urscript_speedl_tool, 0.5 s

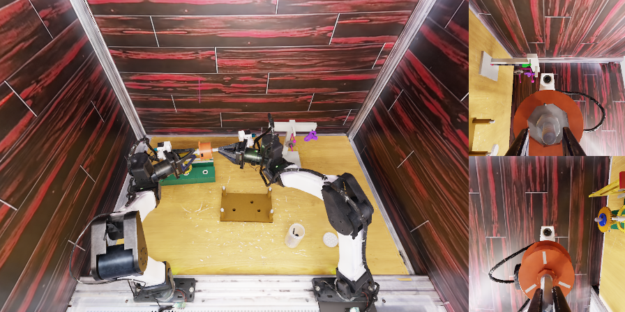R -50 614 529, -97 0 24, 0 100 0, 11. L -159 617 513, 80 0 60, -1 -100 0, 27. Camera 885, -1 77 63, 100 1 0

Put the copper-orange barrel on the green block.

speedl(in_tool([-0.004, -0.002, 0.001, 0.00, 0.01, -0.01]), a=5) # right
rq_move(173) # right
speedl(in_tool([-0.002, -0.001, 0.000, 0.00, 0.00, 0.01]), a=5) # left
rq_move(255) # left
